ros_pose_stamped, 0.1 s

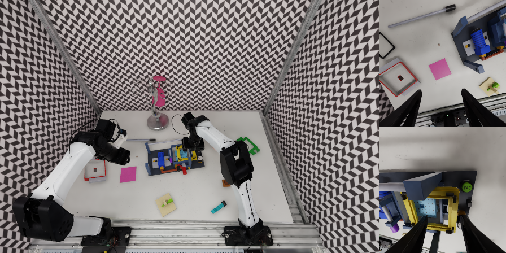R 382 -63 76, 4 15 -99, 14 -98 -14, 62. L 286 265 167, 24 -7 -97, -25 -97 0, 72. Camera -107 -60 880, 63 0 -77, 0 -100 -1
right_pose: {position: {x: 0.3819, y: -0.0634, z: 0.0764}, orientation: {x: -0.995, y: -0.071, z: -0.024, w: 0.073}}
right_gripper: {position: 0.0619}
left_pose: {position: {x: 0.2864, y: 0.2652, z: 0.1665}, orientation: {x: 0.984, y: -0.126, z: 0.123, w: 0.018}}
left_gripper: {position: 0.0721}

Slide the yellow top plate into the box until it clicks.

right_pose: {position: {x: 0.3846, y: -0.0631, z: 0.0750}, orientation: {x: -0.994, y: -0.080, z: -0.039, w: 0.064}}
right_gripper: {position: 0.0620}
left_pose: {position: {x: 0.2865, y: 0.2650, z: 0.1665}, orientation: {x: 0.984, y: -0.126, z: 0.124, w: 0.018}}
left_gripper: {position: 0.0712}
